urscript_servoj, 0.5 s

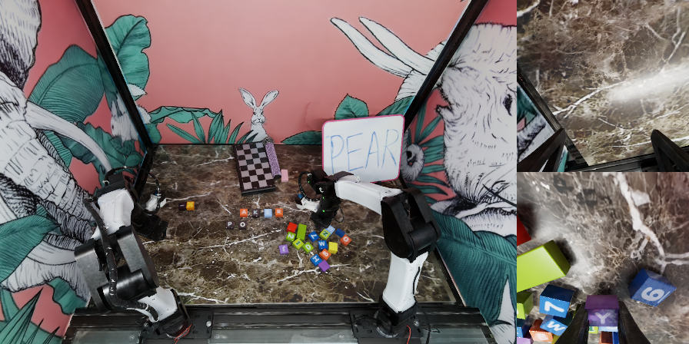R joints 24 112 77 -56 1 -29, 317 -162 27, -3 -1 -100, 79 -61 -1, 29. L joints 29 88 64 -62 3 47, 248 424 100, 8 -3 -100, -34 -94 0, 92. Camera -123 87 863, 64 -2 -77, -1 -100 2
servoj([0.4235, 1.9605, 1.3415, -0.9846, 0.0095, -0.5012]) # right
rq_move(177) # right
servoj([0.4984, 1.5425, 1.1221, -1.0812, 0.0533, 0.8221]) # left
rq_move(3) # left

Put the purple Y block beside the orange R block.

servoj([0.4612, 1.9680, 1.5998, -1.2230, 0.0144, -0.2601]) # right
rq_move(206) # right
rq_move(0) # left
